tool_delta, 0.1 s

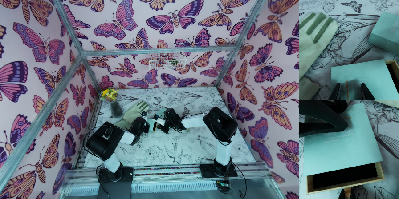R 48 848 454, -61 76 23, 37 2 93, 9. L -50 824 481, 27 58 77, 94 0 -33, 29. Camera 872, -2 76 65, 100 2 0

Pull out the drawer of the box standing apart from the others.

R481507474500500498496 L488498501501494501501
